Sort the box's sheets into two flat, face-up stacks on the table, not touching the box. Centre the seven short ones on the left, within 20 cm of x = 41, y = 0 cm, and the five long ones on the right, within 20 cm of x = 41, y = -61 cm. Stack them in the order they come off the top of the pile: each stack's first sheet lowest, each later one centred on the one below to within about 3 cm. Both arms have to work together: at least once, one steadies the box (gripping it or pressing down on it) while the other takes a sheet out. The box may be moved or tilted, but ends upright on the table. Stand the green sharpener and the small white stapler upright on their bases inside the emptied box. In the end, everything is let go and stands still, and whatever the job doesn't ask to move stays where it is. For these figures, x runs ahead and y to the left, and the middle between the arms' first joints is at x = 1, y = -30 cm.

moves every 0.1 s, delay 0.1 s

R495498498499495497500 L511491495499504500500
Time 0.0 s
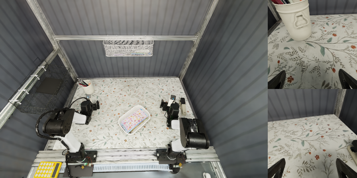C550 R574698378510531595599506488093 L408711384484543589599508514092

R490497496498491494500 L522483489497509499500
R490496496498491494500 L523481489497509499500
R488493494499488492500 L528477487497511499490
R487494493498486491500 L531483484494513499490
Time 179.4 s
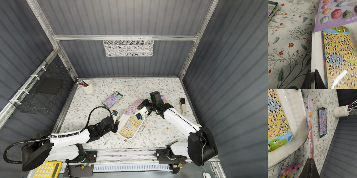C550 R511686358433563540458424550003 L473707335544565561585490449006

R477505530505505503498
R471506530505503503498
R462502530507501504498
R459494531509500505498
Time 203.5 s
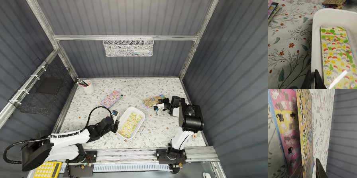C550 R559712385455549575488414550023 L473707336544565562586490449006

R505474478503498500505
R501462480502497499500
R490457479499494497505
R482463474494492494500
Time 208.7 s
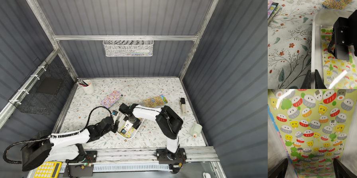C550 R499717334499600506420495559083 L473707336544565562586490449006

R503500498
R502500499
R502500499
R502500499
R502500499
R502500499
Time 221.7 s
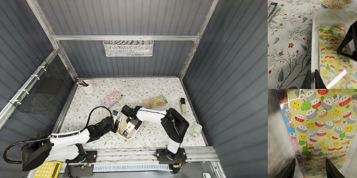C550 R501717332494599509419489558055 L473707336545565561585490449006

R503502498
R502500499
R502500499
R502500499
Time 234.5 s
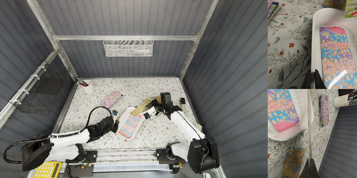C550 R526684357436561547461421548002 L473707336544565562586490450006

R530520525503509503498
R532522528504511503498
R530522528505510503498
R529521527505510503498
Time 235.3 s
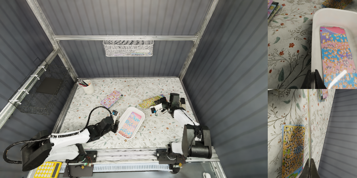C550 R547694374447554566477416550002 L473707336544565562586490450006

R520516520504508504498
R520519523504509504498
R521523522502509504498
R516529521501508503498
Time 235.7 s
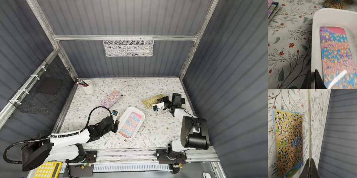C550 R554699381451550572483414548002 L473707336544565562586490450006

R509531521502506502498
R503534520502504501498
R501534518501504501498
R501518513502503500514
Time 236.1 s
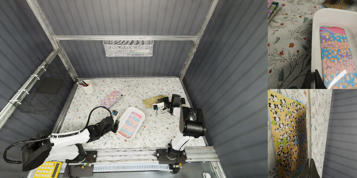C550 R556709386452549573486414549002 L473707336544565562586490450006

R500505509503503500512
R502498499502502500517
R504499491501502500508
R506499481500502500509
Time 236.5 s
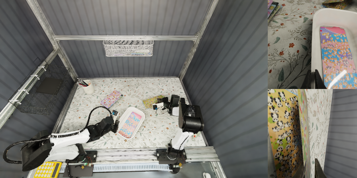C550 R556709388453548574487413547020 L473707336544565562586490450006

R507499472500502500505
R507485473499501499506
R504473475
R493468474495497496505
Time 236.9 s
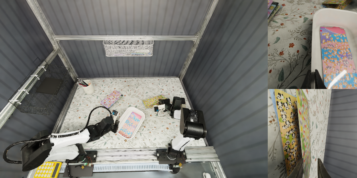C550 R558700380455546576486412545028 L473707336544565562586490450006

R485473469491495494500
R475490466485493491500
R468505463480492488500
R475517469480494488500
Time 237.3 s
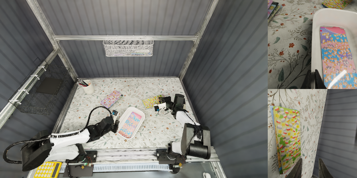C550 R549690373451553569476416548030 L473707336544565562586490450006

R478519469480495486505
R478516469481496484505
R480510472485496486500
R479507471485496485500
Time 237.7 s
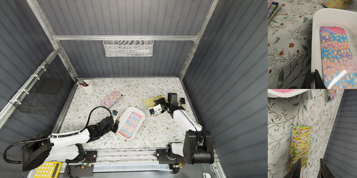C550 R540691366452567557463426556035 L473707336544565562586490450006

R480508470484496483500
R483508474486496485500
R484508473485497485506
R484511471483498483506
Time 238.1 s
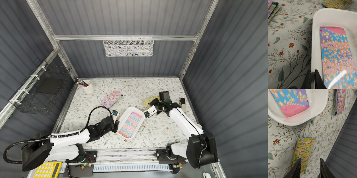C550 R532690359456577546450436559037 L473707336544565562586490450006

R485510475485498485500
R483514474484498484508
R484519472483499482508
R486518476485499484500
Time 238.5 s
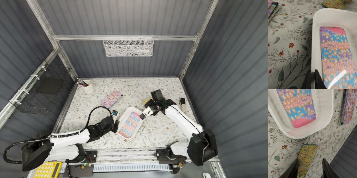C550 R523689351463587533438450561047 L473707336544565562586490450006

R484520476485498483511
R484522476484498481511
R487520480487499483506
R485521477486498483512
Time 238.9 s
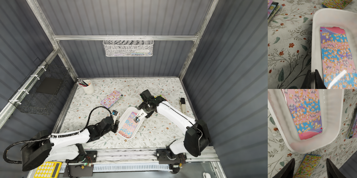C550 R513692345472594519428466561057 L473707336544565562586490450006

R486521476486498481512
R486519479487497483507
R484522476487496482511
R486524474486497481511
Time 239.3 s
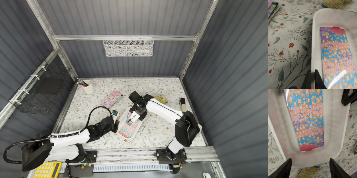C550 R505696340482598508422481559074 L473707336544565562586490450006

R491520479489498484506
R497530483494499485500
R505536487498500487500
R505537489499500488500
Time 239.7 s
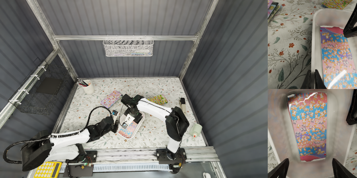C550 R499700336490600501418491557079 L473707336544565562586490450006

R506540491500500490500
R507537496502501492500
R508533498503501493500
R507530498503501494500
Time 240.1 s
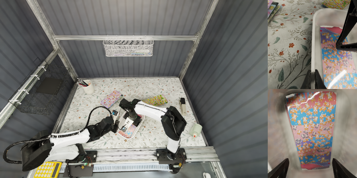C550 R499708334494600502418494556079 L473707336544565562586490450006

R507528498503501494500
R508524497502501494500
R507521497501501493500
R507520497500501493500
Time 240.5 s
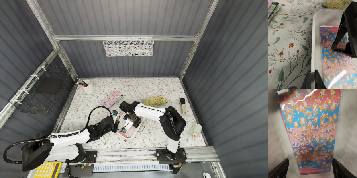C550 R498712335494600506418491557079 L473707336544565562586490450006

R508521497499500493500
R508522497499500493500
R509522496499500493500
R510522495498500493500
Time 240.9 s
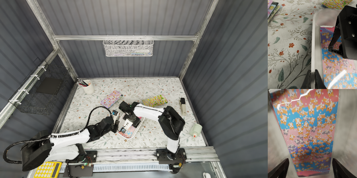C550 R497713335493600507418491557079 L473707336544565562586490450006

R511520494498500493500
R511518494498500493500
R511516494498500493500
R512516493498500492500
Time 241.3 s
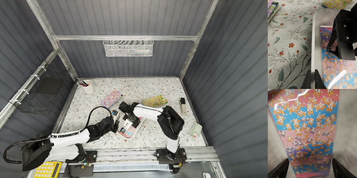C550 R497714336493600507418490557079 L473707336544565562586490450006

R512516493498500492500
R511514494498500493500
R507508496499500495500
R504502498
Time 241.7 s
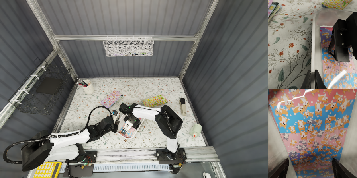C550 R499718334498600505418496557079 L473707336544565562586490450006

R503500498
R502500498
hold
hold
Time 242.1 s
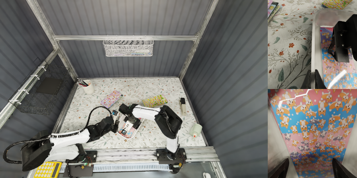C550 R500718334500600505418497557079 L473707336544565562586490450006

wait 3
R498498502501502503500
R497497503503503506500
R495496505504506507500
R494493507504509509500
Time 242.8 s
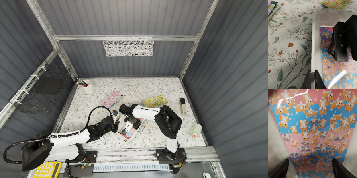C550 R500719334498600506419495558079 L473707335545566561585489449006

R498493505503511507479 L499499502
R501494503502512506479 L499499502
R500493503502509506488 L499499502
R495493506502506505488 L499499502
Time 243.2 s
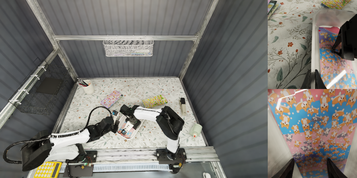C550 R500719333497600508424492565059 L473707335545566561585489449006

R492494508502504505489 L499499502
R490494508502503504494 L499499502
R489494510502502505500 L500499501
R490494510502502505500
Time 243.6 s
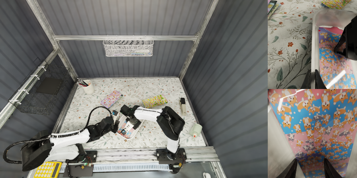C550 R501719333497600508426493567049 L473707335545566561585489449006

R490494510502501505500 L500498501
R490494510502501505500 L499499502
R489494510502501505500 L499499502
R490494508502501504500
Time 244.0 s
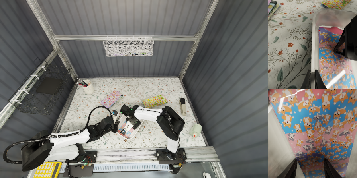C550 R500719334496600508426491567049 L473707335545565561585489449006

R493496506501501503500
R495498504
R496498503
R496499502
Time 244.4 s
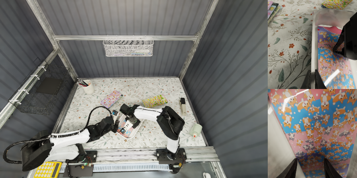C550 R499718335496600509427491567049 L473707336544565562586490450006

R496499501 L501501498
R496499501 L500501498
R496499501 L500501498
R496499501
R496499501 L500501498
R496499501 L500501498
R497499501
R497499502
R497499501
R498499501
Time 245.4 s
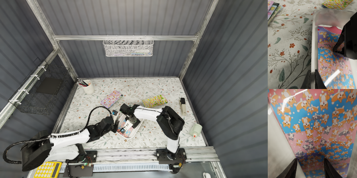C550 R499718335495600509427491568049 L472707336544565562586490450006

R498499501
R498499501
R498499501
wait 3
R499497501500499504500
R499494501499499506500
R498492500496498510493
R499489499494497513493
R498487498492495515492 L502500499
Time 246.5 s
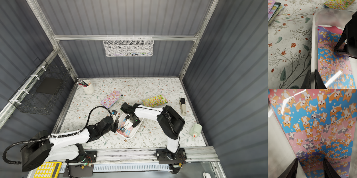C550 R499718335488599502429490570042 L472707336543565563587490452006

R497485498491494517500 L503500498
R496484498492491519494 L503500498
R495483497494490521500 L503500498
R494482497500489520500 L503500498
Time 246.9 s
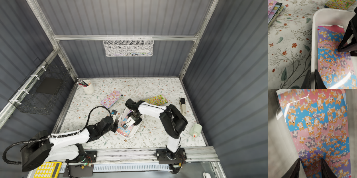C550 R499715335473596490429487569037 L471707337542565563587490452006

R493483498505489519500 L503501498
R493484498508489517500 L503501498
R493485499508490516500 L503501498
R492483501513490519493 L503501498
